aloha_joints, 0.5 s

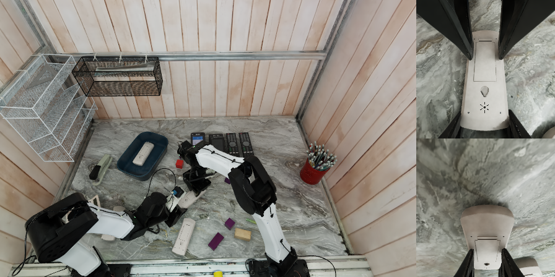R joints 40 124 97 -63 -12 87, 292 -12 36, -15 16 -98, -74 -68 0, 32. L joints -47 92 21 33 -1 -1, 240 45 13, 53 -57 -63, -73 -68 0, 48. Camera -138 -68 891, 64 -1 -77, -2 -100 -1
[-0.825, 1.608, 0.365, 0.569, -0.015, -0.014, 0.52, 0.701, 2.165, 1.689, -1.095, -0.212, 1.527, 0.35]

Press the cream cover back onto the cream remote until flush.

[-0.825, 1.608, 0.365, 0.570, -0.015, -0.016, 0.45, 0.692, 2.117, 1.719, -1.178, -0.211, 1.518, 0.34]
